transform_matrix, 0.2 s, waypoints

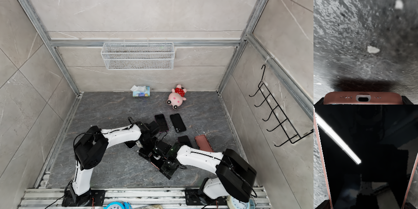R 135 -133 24, 3 4 -100, 79 -61 -1, 72. L 209 -40 26, -24 -29 -93, 79 -61 -2, 75. Camera -117 -57 888, 64 -1 -77, -1 -100 0
right matrix: 0.613 0.790 0.025 0.135 0.789 -0.613 0.043 -0.133 0.049 -0.006 -0.999 0.024; gripper: 0.072
left matrix: 0.556 0.794 -0.244 0.209 0.741 -0.607 -0.286 -0.040 -0.376 -0.022 -0.926 0.026; gripper: 0.075

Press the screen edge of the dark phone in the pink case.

right matrix: 0.621 0.783 0.017 0.129 0.784 -0.621 -0.029 -0.149 -0.013 0.031 -0.999 -0.001
left matrix: 0.557 0.795 -0.240 0.209 0.739 -0.606 -0.295 -0.041 -0.380 -0.013 -0.925 0.029; gripper: 0.073
